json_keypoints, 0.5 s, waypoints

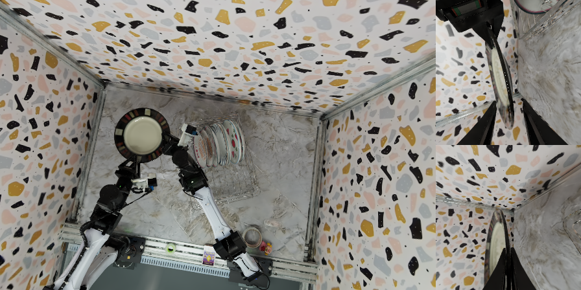R 517 149 232, 64 71 -28, 4 -40 -91, 7. L 399 244 238, 92 -7 -39, -39 3 -92, 41. Camera 399 -89 1119, 12 2 -99, 16 -99 0
{"right": {"points": [439.8, 63.6, 265.6, 516.6, 154.3, 244.0, 517.7, 143.6, 219.7]}, "left": {"points": [288.4, 253.2, 284.4, 386.8, 245.2, 209.7, 410.4, 243.3, 266.0]}}

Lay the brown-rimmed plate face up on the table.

{"right": {"points": [439.5, 65.1, 266.9, 516.1, 154.8, 242.5, 517.0, 146.8, 224.2]}, "left": {"points": [290.6, 256.0, 287.7, 398.5, 247.0, 234.9, 405.7, 246.1, 253.5]}}
